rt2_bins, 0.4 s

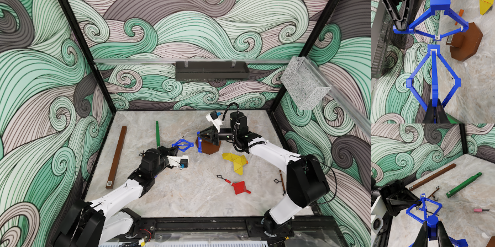R 350 -3 235, 17 95 -24, 89 -26 -38, 13. L 309 111 181, 79 -56 -25, -38 -13 -92, 4. Camera -135 75 876, 65 -1 -76, -1 -100 1

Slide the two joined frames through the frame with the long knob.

0 128 128 128 127 128 128 255 128 128 127 129 129 128 255
